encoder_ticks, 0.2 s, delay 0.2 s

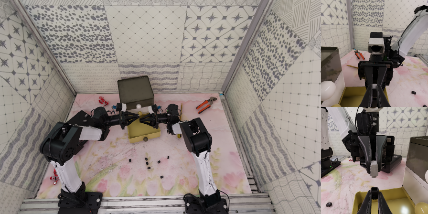R joints 23 134 75 63 -78 7, 387 39 150, -19 98 3, 98 19 -5, 11. L joints -13 110 48 63 63 -4, 383 63 194, 24 -97 3, -97 -24 6, 9. Camera -91 -79 908, 61 2 -79, 4 -100 1
2314,3568,2906,2767,1161,2129,11,1901,3295,2595,2768,2768,2004,9

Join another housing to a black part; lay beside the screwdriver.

2315,3570,2918,2793,1158,2133,0,1895,3311,2611,2794,2782,2008,0
